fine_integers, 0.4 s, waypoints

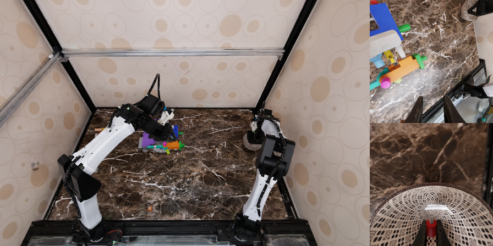R 439 -459 46, 19 -3 -98, -8 -100 2, 13. L 320 -6 256, 9 -57 -82, -34 -79 51, 27. Camera -109 -58 888, 64 -1 -77, 0 -100 1
43884,-45896,4623,30979,-1199,2999,1296,32042,-648,25563,25134,-4044,2537,2664

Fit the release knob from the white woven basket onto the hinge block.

43302,-33677,9905,31229,1656,3000,680,32026,-654,25570,25127,-4053,2527,2668
